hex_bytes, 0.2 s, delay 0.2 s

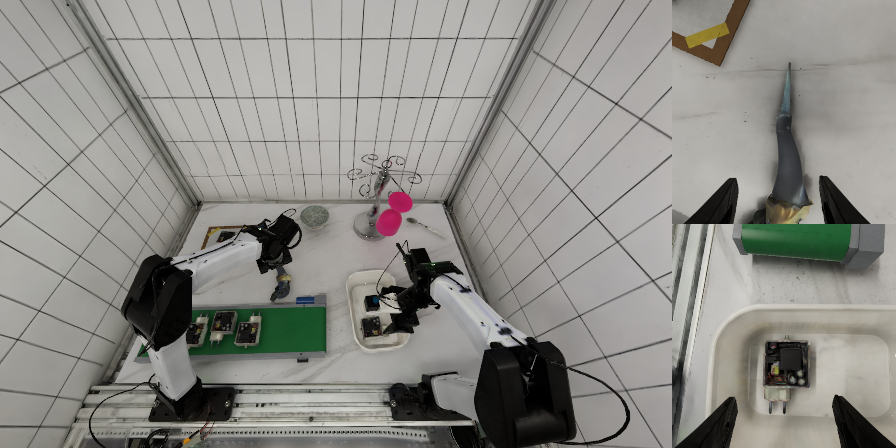R 132 698 245, -50 86 -7, -12 2 99, 73. L -212 717 441, -20 91 37, 89 1 45, 56. Camera 800, 0 76 65, 100 0 0

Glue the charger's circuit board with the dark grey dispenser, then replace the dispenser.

8008008008008008003A97E68098408008008006AF
